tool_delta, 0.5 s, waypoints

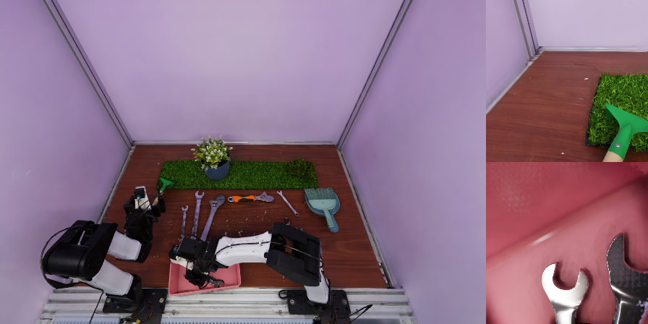R -177 862 209, -38 92 -7, 34 21 92, 12. L -396 772 479, -28 14 95, 96 12 26, 93. Camera 886, -1 76 65, 100 1 0

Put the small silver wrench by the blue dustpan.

R516488445497498500488 L500500500500500500500
